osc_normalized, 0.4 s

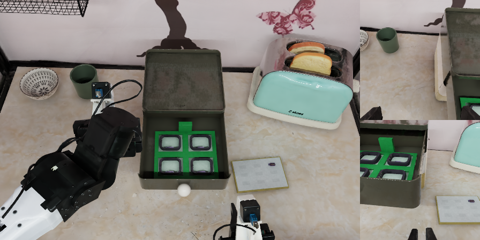R 218 -126 191, 94 11 -32, 12 -99 1, 10. L 369 131 280, 84 5 -54, 7 -100 1, 72. Camera 5 0 867, 54 -1 -84, 1 -100 2

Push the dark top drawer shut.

[0.000, 0.000, 0.000, 0.000, 0.000, 0.000, 0.81, -0.035, 0.159, 0.010, -0.002, 0.003, 0.005, -0.66]
